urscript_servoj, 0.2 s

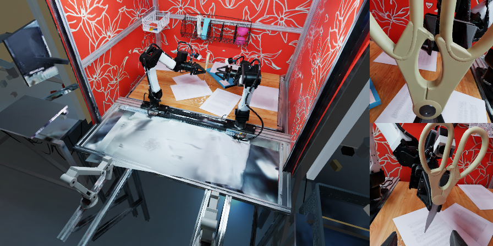R joints 13 83 32 53 -79 -2, 249 -77 235, -2 100 1, 100 2 7, 48. L joints -24 84 39 28 61 6, 264 22 210, 7 -99 -13, -99 -9 13, 15. Camera -1101 -305 1031, 68 24 -69, 33 -95 0
servoj([0.2342, 1.4465, 0.5544, 0.9314, -1.3761, -0.0391]) # right
rq_move(128) # right
servoj([-0.4119, 1.4603, 0.6780, 0.4943, 1.0628, 0.1112]) # left
rq_move(215) # left

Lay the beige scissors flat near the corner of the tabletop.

servoj([0.2285, 1.4832, 0.5419, 0.8963, -1.3731, -0.0330]) # right
rq_move(130) # right
servoj([-0.4514, 1.4840, 0.6747, 0.7634, 1.1033, -0.0021]) # left
rq_move(255) # left
